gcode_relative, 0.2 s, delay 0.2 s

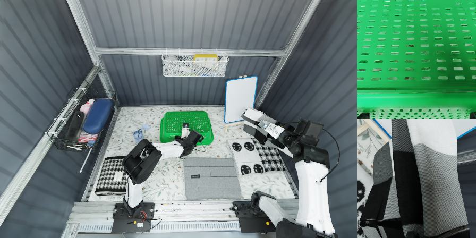R 279 -377 305, 83 -11 -55, 44 -49 75, 9. L 386 37 76, 77 3 -63, 2 -100 -2, 81. Camera -131 90 864, 65 -1 -76, -1 -100 1

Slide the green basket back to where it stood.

T1 G91 G1 X-0.1 Y0.1 Z-0.6 A0.2 B0.2 C0.2 S0.0
T2 G91 G1 X3.0 Y-3.2 Z1.1 A0.0 B0.0 C0.0 S80.4
